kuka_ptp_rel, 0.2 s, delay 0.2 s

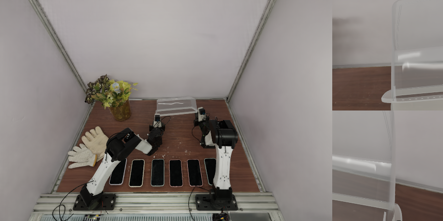R joints -2 132 49 84 -16 -4, 528 -271 97, 97 24 2, 24 -97 8, 9. L joints -46 140 71 73 -49 8, 481 9 96, 100 7 4, 8 -99 -11, 11. Camera -132 -70 871, 66 1 -75, 0 -100 -2

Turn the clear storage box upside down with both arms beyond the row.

R: PTP_REL {A1 0.40, A2 0.30, A3 -0.08, A4 -0.01, A5 3.47, A6 1.70}
R: GRIP(49.0)
L: PTP_REL {A1 0.19, A2 0.63, A3 1.22, A4 -1.29, A5 -0.67, A6 -2.04}
L: GRIP(50.7)
